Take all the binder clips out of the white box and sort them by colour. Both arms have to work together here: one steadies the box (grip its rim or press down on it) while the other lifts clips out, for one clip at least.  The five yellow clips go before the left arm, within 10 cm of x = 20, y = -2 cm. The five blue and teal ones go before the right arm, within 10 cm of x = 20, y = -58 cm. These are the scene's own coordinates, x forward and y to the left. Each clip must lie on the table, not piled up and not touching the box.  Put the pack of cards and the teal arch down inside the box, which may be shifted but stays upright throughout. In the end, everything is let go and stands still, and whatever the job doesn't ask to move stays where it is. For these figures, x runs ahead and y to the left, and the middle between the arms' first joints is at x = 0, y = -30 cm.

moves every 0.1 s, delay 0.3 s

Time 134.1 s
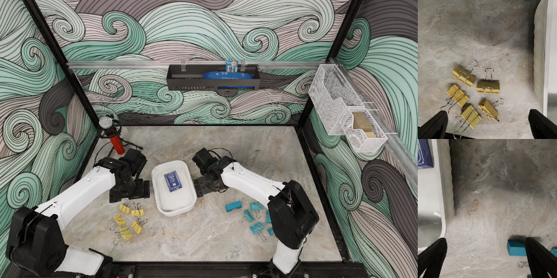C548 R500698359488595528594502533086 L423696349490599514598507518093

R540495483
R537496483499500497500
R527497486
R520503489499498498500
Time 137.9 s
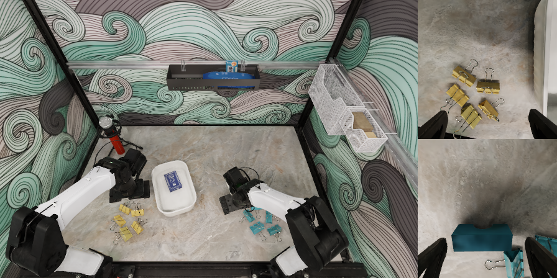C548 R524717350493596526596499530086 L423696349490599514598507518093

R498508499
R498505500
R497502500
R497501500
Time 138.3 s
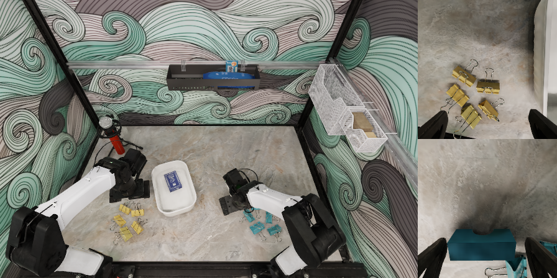C548 R524719350493596527596499530086 L423696349490599514598507518093

R498501499
R498501499
R499501498
R499501498
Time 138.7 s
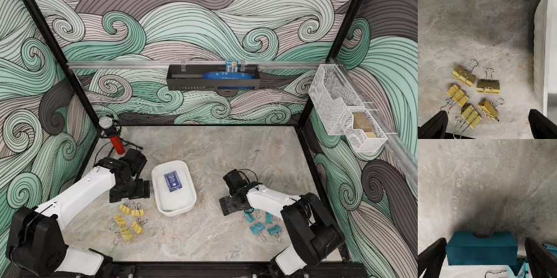C548 R523720351492596527596499529086 L423696349490599514598507518093

R499501498
hold
hold
hold
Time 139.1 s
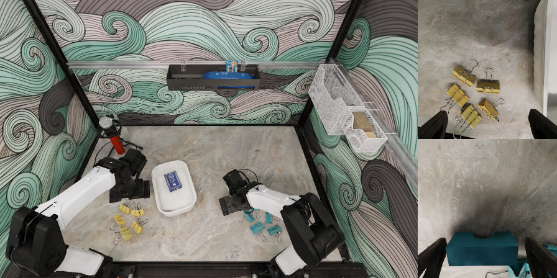C548 R523720351492596527596500528086 L423696349490599514598507518093

hold
R500500500500500500460
R500500500500500500460
R500500500500500500460
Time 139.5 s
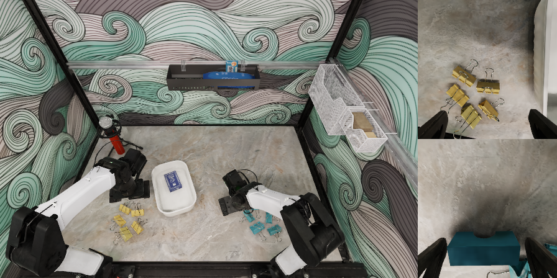C548 R523720350492596527596500528086 L423696349490599514598507518093

R500500500500500500460
R500500500500500500460
R500500500500500500460
R500491500
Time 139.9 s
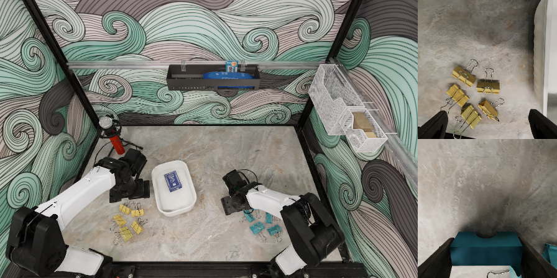C548 R523720350492596527596500528065 L423696349490599514598507518093

R500482500
R500464500
R499447502
R496434503502499501490
R496432499
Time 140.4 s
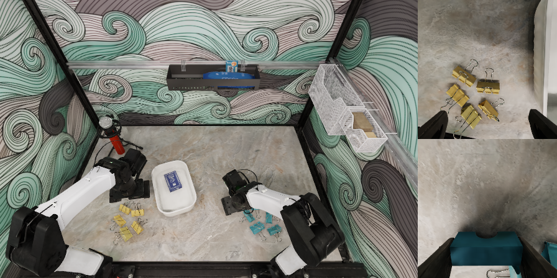C548 R524718350493597525596499528065 L423696349490599514598507518093

R486450495498496498490
R476466493496494497490
R475481493496493497490
R472492497496493496490
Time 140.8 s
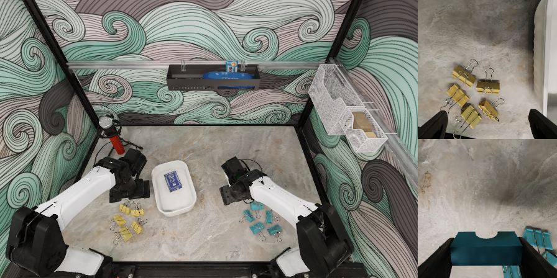C548 R519698354489595530595501530066 L423696349490599514598507518093

R469495501498494497490
R466495504499494498490
R463494506500493499490
R463493508501493499490
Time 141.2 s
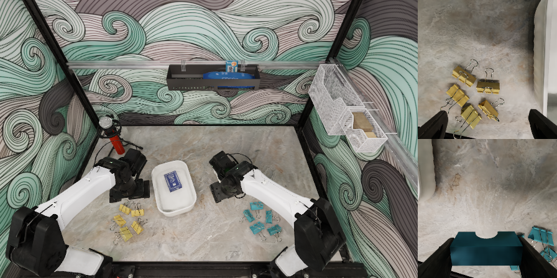C548 R508695352489596525592500539066 L423696349490599514598507518093

R464493508501493499490
R463494507501493499490
R462494507501492499490
R464495506501492499490
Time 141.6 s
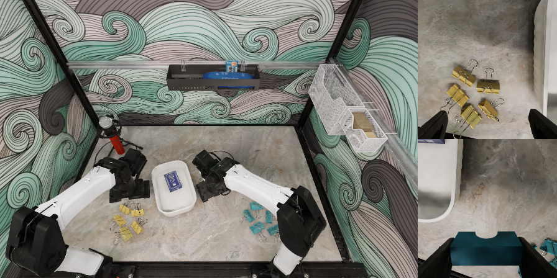C548 R495695354487596523588500548066 L423696349490599514598507518093

R463495506501492499490
R463495506501491499490
R464495506501491499490
R467495505501491499490
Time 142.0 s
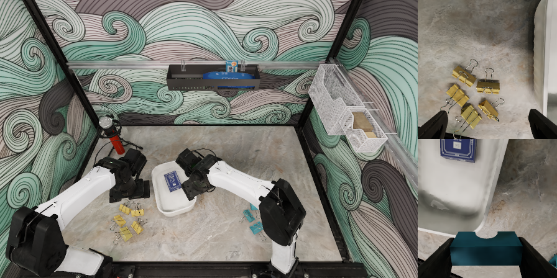C548 R482695356485596523584501554066 L423696349490599514598507518093

R473496503500492499490
R478496503500493499490
R482497502500493499490
R486497501500494499490
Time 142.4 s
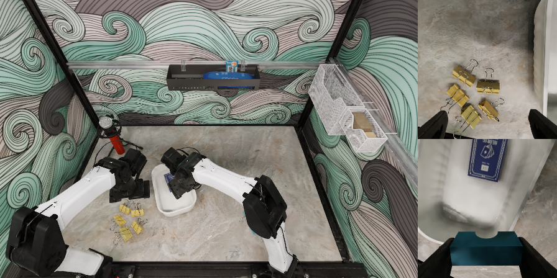C548 R469695358482596523579500561066 L423696349490599514598507518093

R488497500499495499490
R489497500499495499490
R490497500499496499490
R491497500499496499490
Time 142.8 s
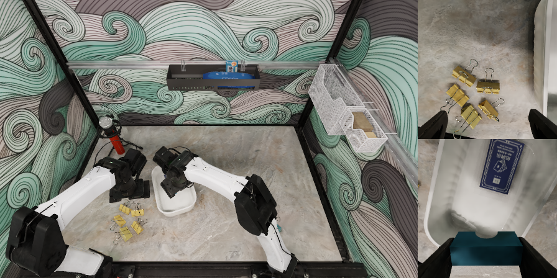C548 R464695359482596522577500564066 L423696349490599514598507518093

R491497499500496499490
R492497499500496499490
R495498499500496499490
R497498500499497499490
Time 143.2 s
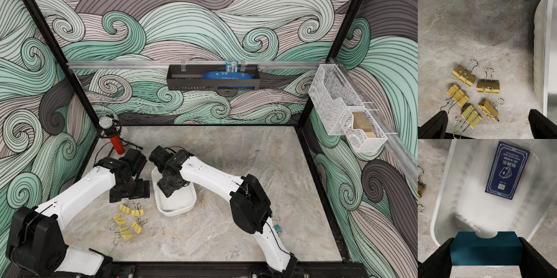C548 R461695359482596522576500566066 L423696349490599514598507518093

R499498500
R499497500
R500497500
R500497500
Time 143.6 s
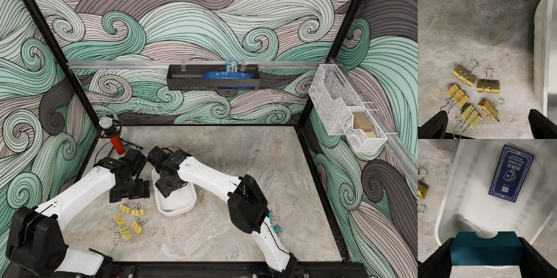C548 R459695359482596521575499567066 L423696349490599514598507518093

R500498501
hold
hold
hold
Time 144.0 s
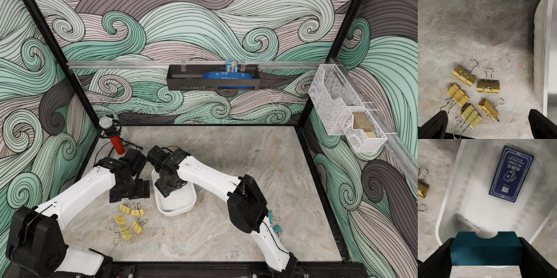C548 R459694359482596521574499568066 L423696349490599514598507518093

hold
hold
hold
R499509500 L496499498501503499500
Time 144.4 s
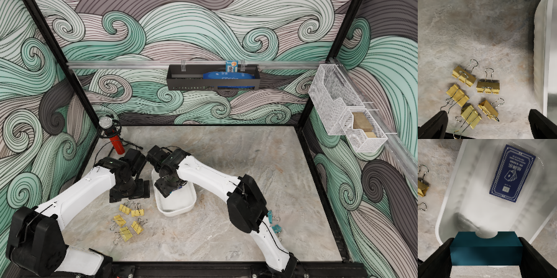C548 R459694359482596521573499568066 L423696349490599514598507518093

R499519500 L493498496501505499500
R499533500501499501490 L487496492501509497500
R499542501 L484495488501512496500
R497533502 L485497488501512497500
R493525505503500504490 L487498487500514497500
R492522506503500504490 L488500487500515497500
R495524505502500503490 L487500487500514497500
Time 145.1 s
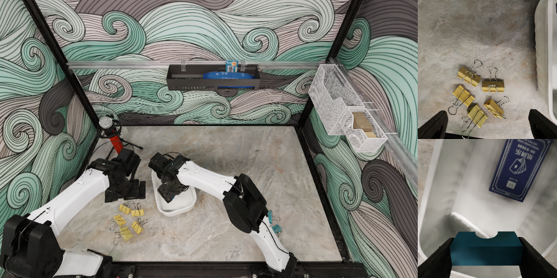C548 R461706357485597518573498569066 L419694348493598517599505511093

R497522503 L491500488500512497500
R498519502 L494500490500511497500
R498515501 L496502490499509497500
R499514501 L496503490499508497500
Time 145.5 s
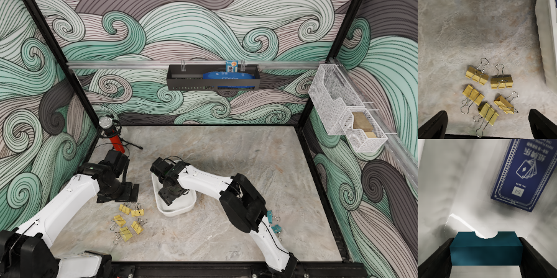C548 R460712358483596520573499569066 L415692346497598519600503501093

R499515500 L496503490499507498500
R500515500 L496502491500507498500
R500515500 L498503492499505498500
R501514500 L499503493499504498500
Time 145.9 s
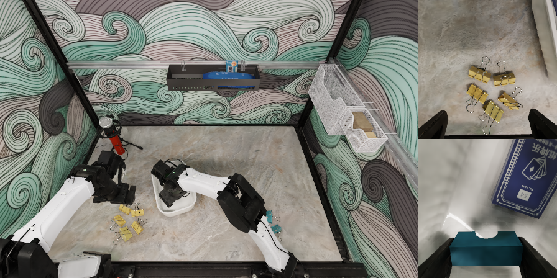C548 R459715359481596521573499569066 L413692345499598519600502494093

R501512500 L501504494499502498500
R501509500 L501504494
R501507499 L501504494
R501506499 L501504495
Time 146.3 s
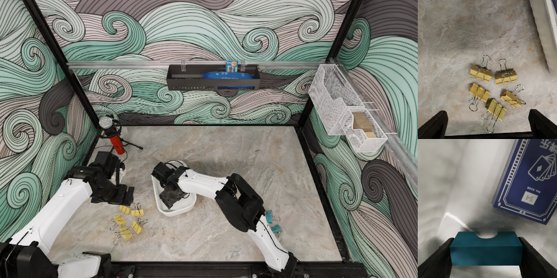C548 R459718359481596521573499569066 L413692344500598519600502491093

R502506499 L500503496
R502506499
R502505499
R501502499
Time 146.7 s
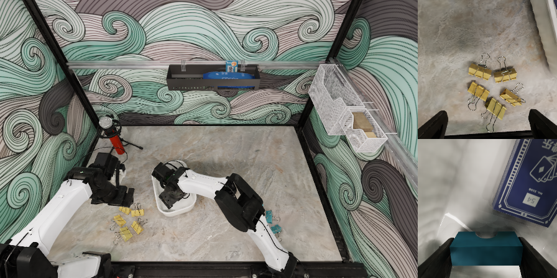C548 R459719359481596521572499569066 L413692343501598518600500491093

R500501500
hold
hold
hold
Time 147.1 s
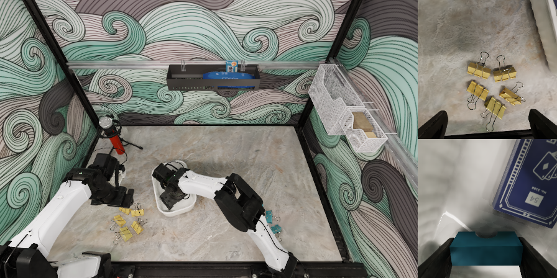C548 R459720359481596521572499569066 L413693343502598518600500490093

hold
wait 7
R501501499500500499515
R501501499500500500515
R501501499500500500513
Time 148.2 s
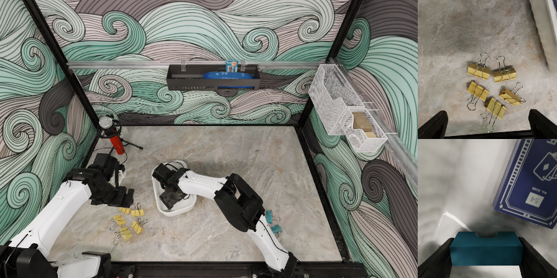C548 R459720359481596521572499569066 L413693343502598519600500490093

R499498501
R497496502
R497496502
R497487502
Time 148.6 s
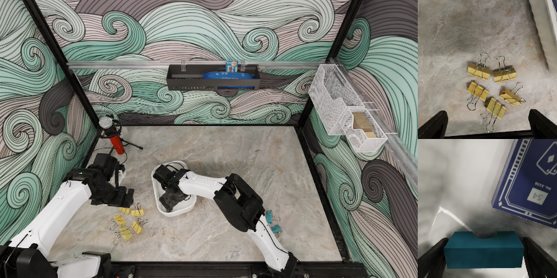C548 R460721358482596520572499569079 L413693343502598519600500490093

R497479502
R497461502
R498446501
R500434500501500501514
R502427498501500500514
R505431496500500500508
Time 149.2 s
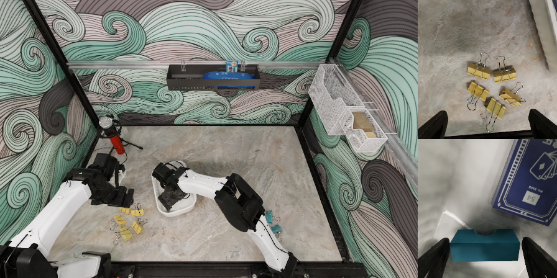C548 R459716359482596520572499569079 L413693343502598519600500490093

R507439495
R511461493
R511477492
R510487493
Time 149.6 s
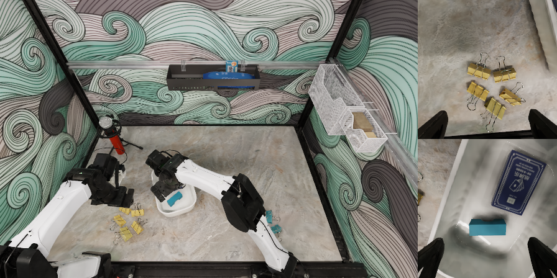C548 R456698361479595522572500569092 L413693343502598519600500490093

R507487495
R504486497
R502485499
R500486500502500502500
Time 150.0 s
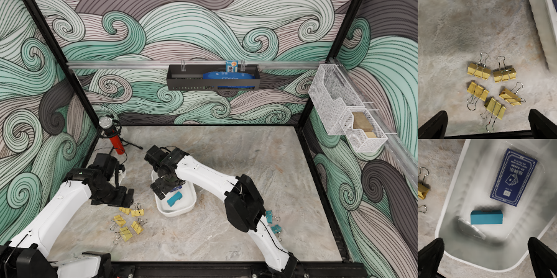C548 R458696359483597520572499569092 L413693343502598519600500490093

R499490501
R499495501
hold
hold
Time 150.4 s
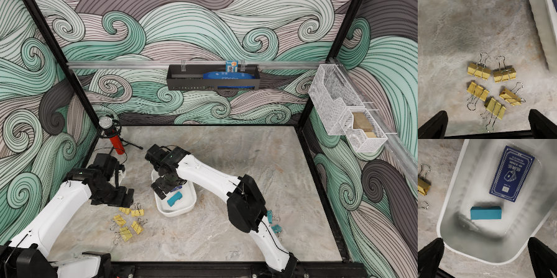C548 R459692359482596520572499569092 L413693343502598519600500490093

hold
hold
hold
hold
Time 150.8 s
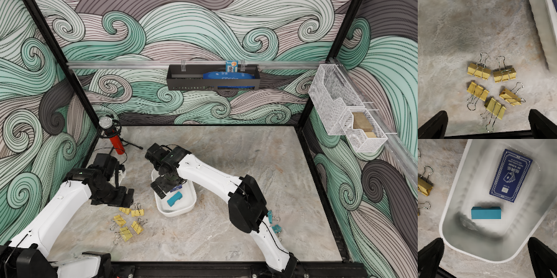C548 R459691359481596521572499569092 L413693343502598519600500490093

hold
hold
hold
hold
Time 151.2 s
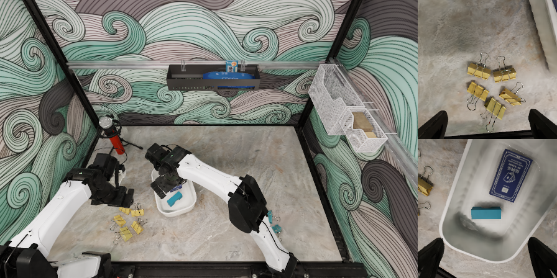C548 R459691359481596521572499569092 L413693343502598519600500490093

hold
hold
hold
hold
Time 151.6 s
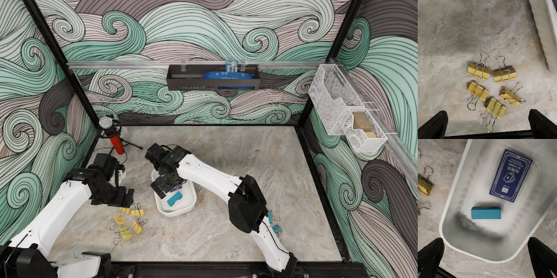C548 R459691359481596521572499569092 L413693343502598519600500490093

hold
hold
hold
hold
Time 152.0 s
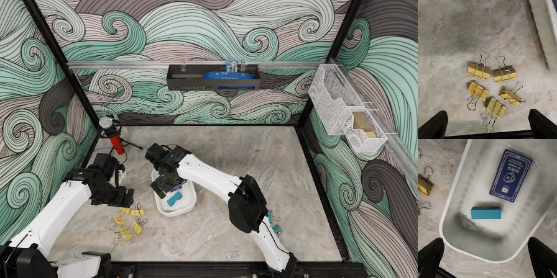C548 R459691359481596521572499569092 L413693343502598519600500490093

done
